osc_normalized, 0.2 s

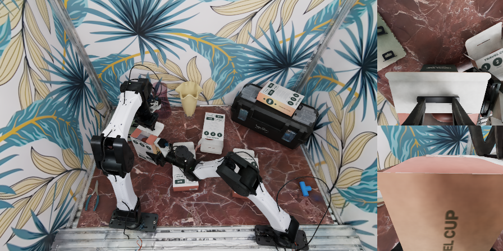R 302 279 110, 36 93 -3, 93 -36 -2, 56. L 360 290 206, 7 -3 -100, -33 -94 0, 33. Camera -135 55 883, 61 6 -79, 10 -100 0

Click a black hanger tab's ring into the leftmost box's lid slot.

[0.000, 0.000, 0.000, 0.000, 0.000, 0.000, -0.21, -0.005, -0.003, -0.035, 0.000, -0.005, 0.000, 0.28]
